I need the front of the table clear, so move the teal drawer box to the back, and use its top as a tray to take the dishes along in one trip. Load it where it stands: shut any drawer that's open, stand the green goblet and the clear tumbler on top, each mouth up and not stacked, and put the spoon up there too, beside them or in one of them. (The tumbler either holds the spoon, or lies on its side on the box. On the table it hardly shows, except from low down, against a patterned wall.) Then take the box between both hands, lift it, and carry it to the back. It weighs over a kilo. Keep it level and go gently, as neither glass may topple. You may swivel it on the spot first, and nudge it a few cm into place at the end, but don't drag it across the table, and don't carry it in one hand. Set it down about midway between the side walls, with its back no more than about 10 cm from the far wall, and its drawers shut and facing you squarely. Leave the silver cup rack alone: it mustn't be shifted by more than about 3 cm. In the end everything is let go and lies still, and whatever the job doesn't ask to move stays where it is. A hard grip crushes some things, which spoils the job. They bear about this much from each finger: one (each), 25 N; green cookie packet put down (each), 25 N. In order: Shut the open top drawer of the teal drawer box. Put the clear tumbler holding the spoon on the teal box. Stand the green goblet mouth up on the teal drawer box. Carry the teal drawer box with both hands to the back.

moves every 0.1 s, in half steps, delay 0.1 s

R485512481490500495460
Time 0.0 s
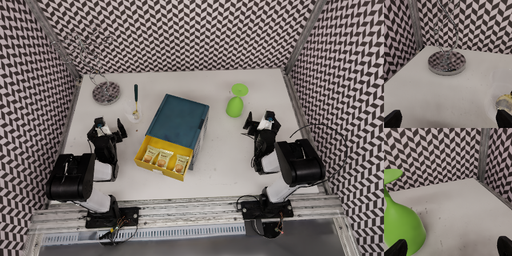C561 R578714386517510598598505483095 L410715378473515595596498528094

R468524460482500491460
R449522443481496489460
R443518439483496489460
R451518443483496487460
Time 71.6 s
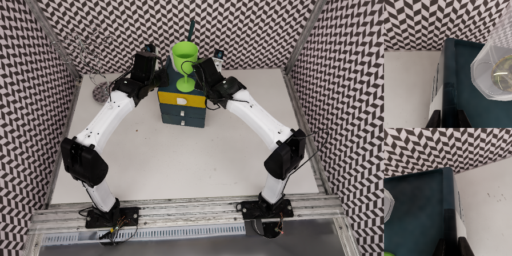C561 R519671406498558582597520488015 L474672412524556579596475489015

R459526594498462496490 L465528558493472512490
R463530596496462498490 L467528560491470514490
R463528584498464498490 L467526550493472514490
R465530588498466500490 L469528552493474514490
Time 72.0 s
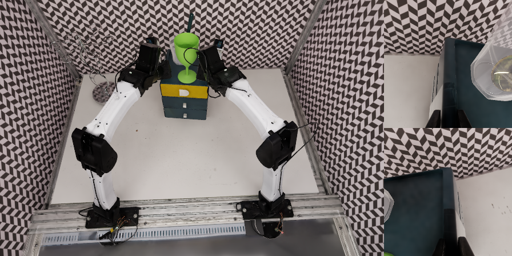C561 R520671416495558581598518493015 L474672420520557580597475494015

R465532588498466500490 L469528550493474512490
R465526596500468502490 L471522559495476512490
R467524596504470504490 L475522561497480512490
R465530586508474504490 L477526555499482510490
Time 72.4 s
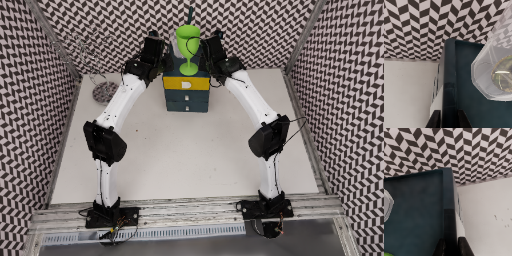C561 R520671426493559580598517496015 L475673429517557581597475498015

R464532580510476507490 L479528551504484508490
R460542570512478509490 L476538543504484506490
R456546568514478509490 L474540539506484506490
R459552558514478509490 L476546531508484504490
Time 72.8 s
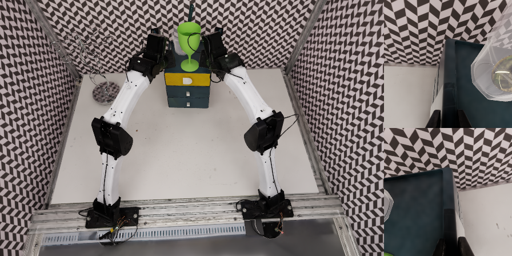C561 R520674431493559581598517496015 L475676434516557581597476499015

R463560554514478509490 L479556525508484504490
R464560544512478509490 L477556515506484504490
R462538534514476509490 L474532505506484504490
R460516530515476511490 L470512498506484504490
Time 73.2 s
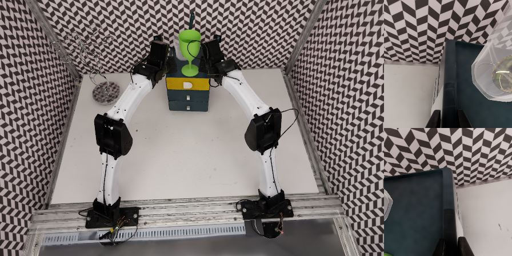C561 R521685435494559580599516495015 L476686437514556582597477499015

R463518522511476511490 L472516493502486504490
R465516520510476509490 L472516491500486502490
R465520518508476508490 L473520489496486502490
R465524516506478508490 L473524489494486504490
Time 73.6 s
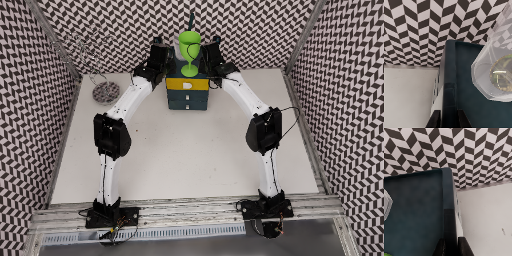C561 R521686435494557582599516496015 L475687437514553583597477498015

R467528514504478508490 L473530487494486504490
R467534514502478508490 L473534487492486504490
R467536512502478508490 L473536485492486504490
R467534514502478508490 L475534487490486503490
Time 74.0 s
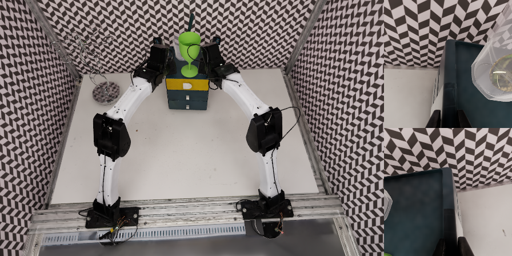C561 R521686435494556583599516496015 L475687438514553584597477498015

R467534512500478508490 L473534487490486503490
R467534512500478508490 L473532487490486503490
R467534512500478508490 L473532487490486503490
R467534512500478508490 L473532487490486503490
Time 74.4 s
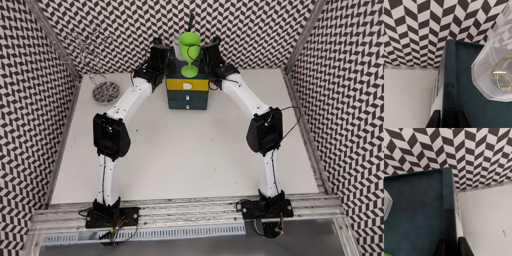C561 R520686435494556583599516497015 L475687437514552584597477498015

R467532514500478508490 L475532487490486503490
R469530512498478508490 L477530487490488503490
R471530511496480508490 L479530489490490505490
R476528509496484508490 L482528491490492505490
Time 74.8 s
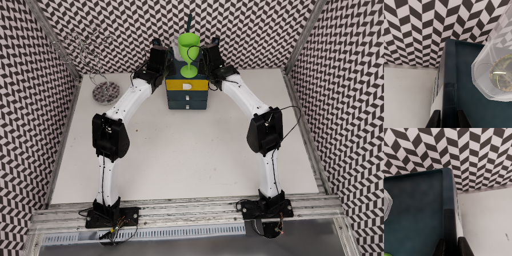C561 R519686436490554584599516501015 L474687437511552585597477501015

R478528507494486508490 L486528493490494505490
R480528503494490508490 L488528493490496505490
R482528503494492506490 L490526495490498505490
R484526501494494506490 L490526495490500505490
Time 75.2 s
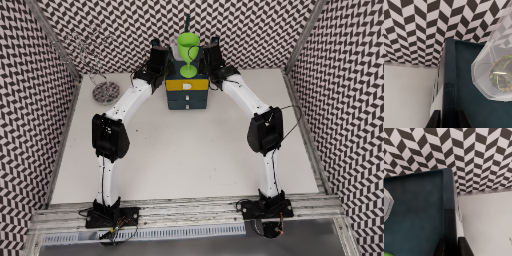C561 R518686437487553584598517504015 L473687436509552585597476504015

R484526499494494506490 L492526496492500506490
R488526497492496504490 L494526496492502506490
R490526497492498504490 L494526496492502506490
R492526496492498502490 L496524496492502506490
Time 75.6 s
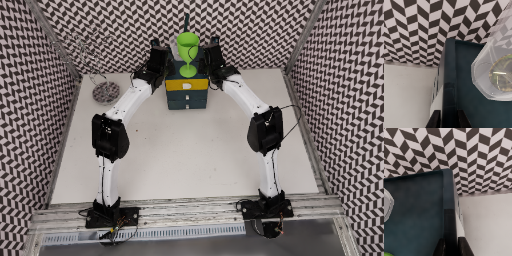C561 R518686437485552584598518506015 L473687436508552585597476505015

R492524496492498502490 L496524496492504506490
R492524496492500502490 L498524496492504506490
R494524494492500502490 L498524496492504506490
R494524494492500500490 L500522496492504506490
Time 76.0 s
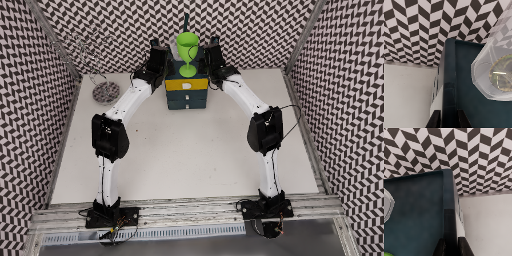C561 R518686438485552584598519506015 L472687436508552585597476505015

R496524494492500500490 L500522496492504506490
R496522494492500500490 L500522496492504504490
R498522492492500498490 L502522496494504504490
R500522492492500498490 L504520498494504504490
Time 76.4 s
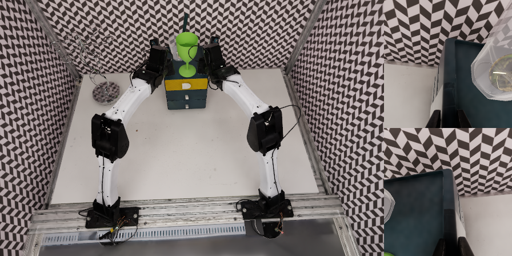C561 R517686438484552584598520507015 L472687436508553584597477506015

R500522492492502498490 L504522496494504504490
R500522492492502498490 L504522496494504504490
R500522492492502498490 L504518498496504504490
R500522492492500498490 L504518498496504502490
R500522492492500498490 L504518498496504502490
R500522492492500498490 L504518498496504502490
R500522492492500498490 L504518498496504502490
R500522492492500498490 L504518498496504502490
R500522492492500498490 L504518498496504502490
R500522492492500498490 L504518498496504502490
R500522492492500498490 L504518498496504502490
R500522492492500498490 L504518498496504502490
R500516494492500498524 L502512498496504502524
R500510496492500498524 L500506500496504502524
R500506496494498492518 L504506500496504502518
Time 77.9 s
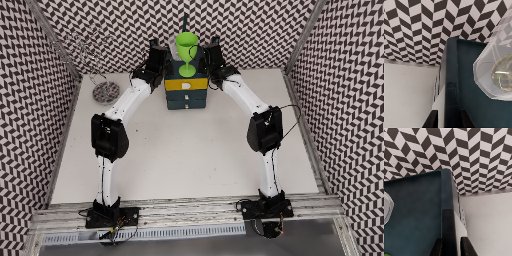C561 R518687439484552584596526502037 L469688436506555584597478508038

R491502485497492484500 L522504497498506500500
R493496478493490478500 L524496493496506500500
R495488472491488474500 L525490489494508502500
R496474470491488474500 L527476489494508502500
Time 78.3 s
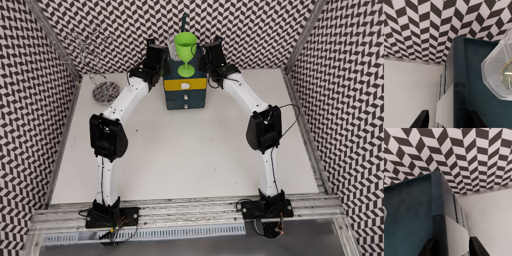C561 R518688440483554582596530500038 L467688435504558581598480509039

R500460468493490474500 L530464494498508500500
R502436468499490476500 L534442496504506496500
R504414468507492478500 L536424496510506493500
R511390450517492483500 L535404478519506489500
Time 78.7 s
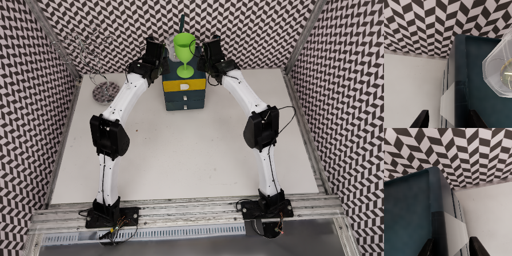C561 R517687437483561577596527499038 L463683433498562578598485514039

R513366437525494485500 L558402459525514483500
R525368411529494488500 L568424427521520483500
R538364394531494488500 L569416410525522479500
R546372384533494488500 L571412404531522478500
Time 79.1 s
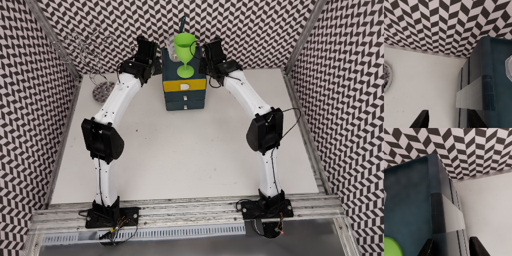C561 R519686427483564575597526499038 L456681423493565576598490518039

R548378388535496490500 L571418406531522476500
R537390402535494490500 L571434416529522476500
R531394412534492492500 L568448424525522477500
R516394433534488494500 L571456444523522477500
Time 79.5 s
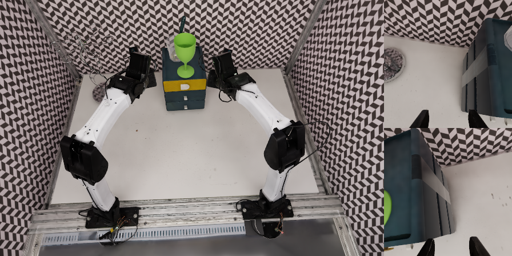C561 R529685410487566574597523496038 L452678406493563577598489518039

R509398444534488494500 L574456458521524477500
R500398468534488494500 L581452484523524477500
R495402482534488494500 L584454498523524477500
R492402492534488494500 L588454507523524477500
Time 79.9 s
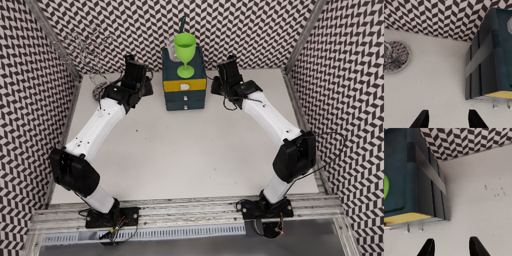C561 R531684404487566574597523497038 L451678400493563577598489517039

R492402492534488494500 L588456507521524477500
R492400492534488492500 L588454507521524479500
R492400492534488494500 L588454507521524479500
R494406492530488494500 L578456506521522479500
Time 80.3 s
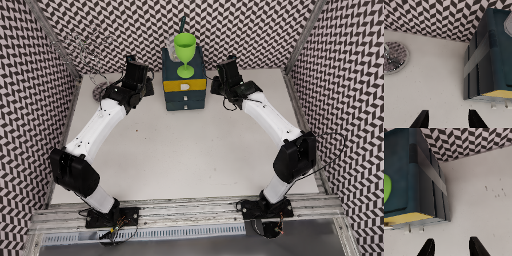C561 R530681404486563576597523498038 L455677399496562578598488514039

R500426494524490493500 L556460509517516481500
R502454498517492491500 L531466512515508485500
R500480502509494490500 L519474513511504489500
R496496502502496494500 L513484511508504492500
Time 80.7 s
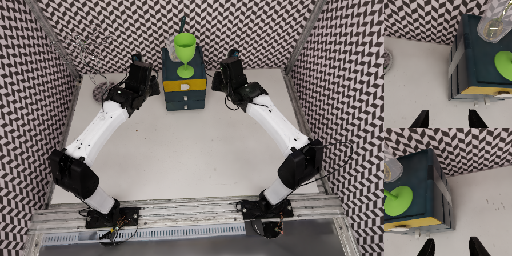C561 R530672403485555582598522503038 L461674400505557582598480507039

L508490506504502496500
L504494502
hold
hold
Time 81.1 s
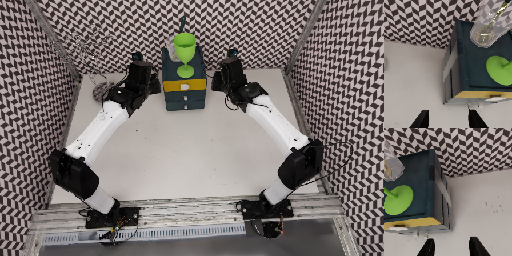C561 R530672403485555582598520505038 L462673401507555583597478506039

hold
R498504500
R500508500
R500508500
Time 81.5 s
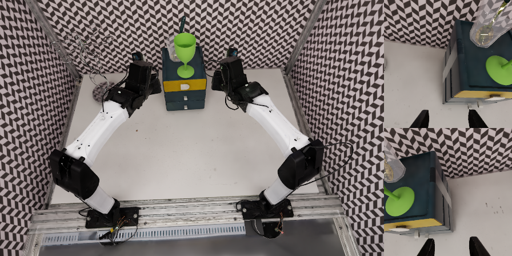C561 R530671403485554583598520505038 L462672401508555583597478506039

R500508500
R500508500
R500508500
R500508500
R500508500
R500506500 L498504500
R500506500
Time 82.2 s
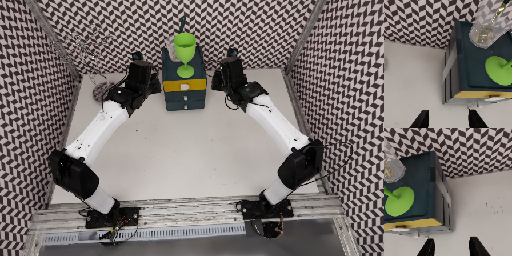C561 R530671403485554583598520505038 L462672400508555583597478506039

hold
hold
hold
hold
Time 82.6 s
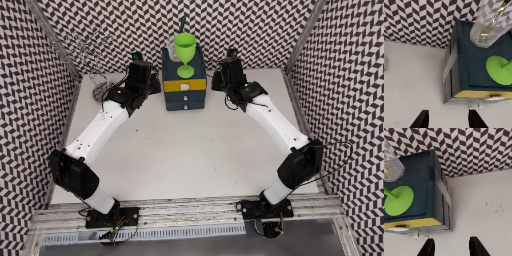C561 R530672403485555582598520505038 L462672400507556583597478506039

done
